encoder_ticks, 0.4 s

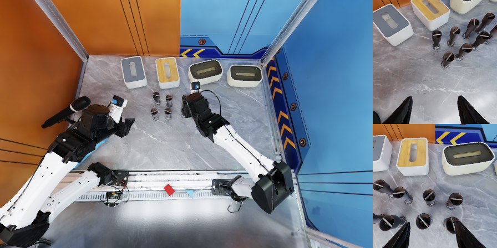R joints 41 89 66 -20 18 18, 364 -66 189, 74 22 -64, 26 -97 -3, 59. L joints -24 50 51 -46 -3 -3, 242 206 215, 66 -24 -71, -34 -94 1, 60. Camera 15 -35 849, 34 -2 -94, 9 -99 5
2511,3057,2795,1822,2249,2254,59,1777,2611,2623,1523,2018,2010,60

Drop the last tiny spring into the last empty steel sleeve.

2502,3068,2819,1736,2254,2273,60,1777,2611,2623,1523,2018,2010,60
